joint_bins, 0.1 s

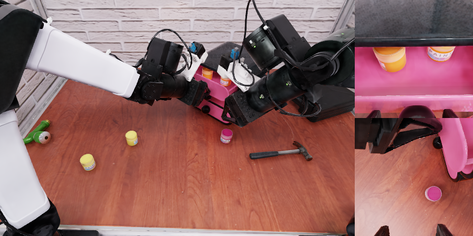R joints 42 72 56 -39 4 5, 253 -90 169, 46 34 -82, 59 -81 1, 44. L joints -38 100 58 14 4 3, 388 -12 144, 64 -59 -49, -68 -74 -1, 58. Camera -128 33 502, 73 2 -68, 2 -100 -1

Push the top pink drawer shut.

128 128 128 128 128 128 127 128 130 131 127 128 128 168
